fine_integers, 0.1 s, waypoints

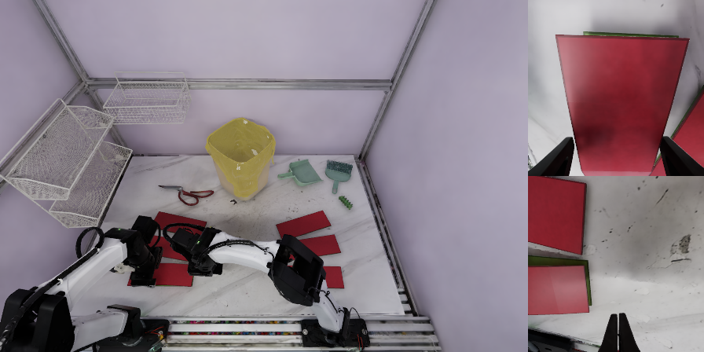R 171 105 61, 7 20 -98, 2 -98 -20, 0. L 167 279 43, -3 0 -100, 100 3 -3, 73. Camera -109 -81 905, 63 -1 -78, 0 -100 1
17147,10478,6137,-29406,-206,-1056,0,16748,27890,4269,-21737,-22398,288,7305

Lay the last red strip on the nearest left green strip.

17190,10385,6117,-29455,-114,-1000,87,17331,27939,3519,-22220,-22112,116,6792
